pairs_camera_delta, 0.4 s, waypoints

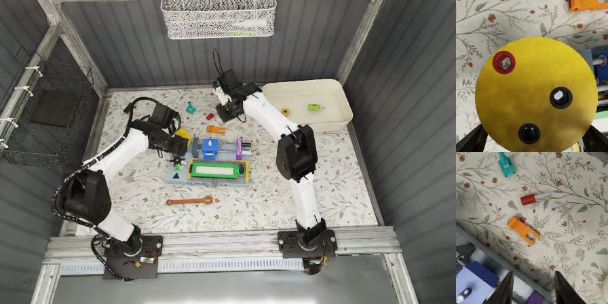R -7 -149 1016, -24 9 97, 84 -48 25, 43. L -207 -21 992, 12 16 98, 97 21 -16, 90. Camera 959, -3 -50 -86

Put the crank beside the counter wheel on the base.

R: grip=+1 | L: position x=+1 y=+7 z=+11 grip=-40
